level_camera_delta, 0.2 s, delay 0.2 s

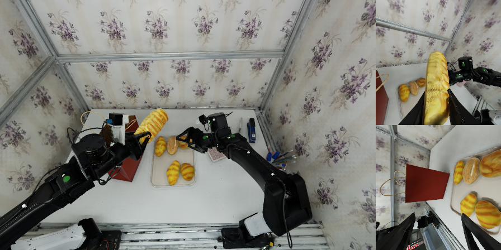R -16 638 462, -82 49 30, 54 83 13, 83. L -144 482 381, 60 15 78, 77 -35 -53, 29. Camera 862, 0 75 66, 100 0 0

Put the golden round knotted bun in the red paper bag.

R501546524535431454502 L411487490509478531478
